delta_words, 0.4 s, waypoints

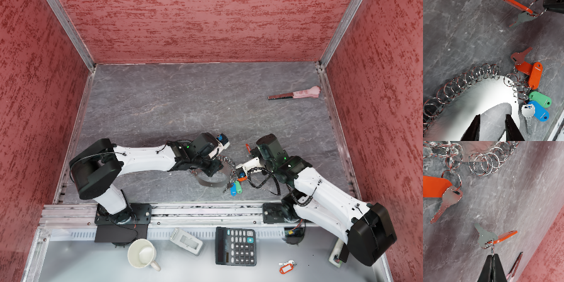R 162 884 395, -26 78 58, -44 -62 64, 1. L 21 902 362, 55 82 19, 63 -25 -73, 24. Camera 968, 0 89 46, 100 1 0

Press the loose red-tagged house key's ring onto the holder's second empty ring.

R close 1 L right 8 up 6 away 2 tipaway 1 tipright 1 close 1
